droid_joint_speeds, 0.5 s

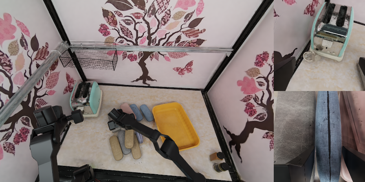R joints 57 141 123 -45 16 28, 354 161 53, 47 22 -85, 42 -91 0, 35. L joints 25 54 73 -57 1 1, 242 411 316, 73 31 -61, 39 -92 0, 86. Camera -43 18 885, 64 4 -77, 6 -100 0

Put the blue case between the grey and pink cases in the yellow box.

[0.00, -0.02, 0.14, -0.16, 0.00, 0.00, 0.77, 0.00, 0.00, 0.00, 0.00, 0.00, 0.00, 0.00]
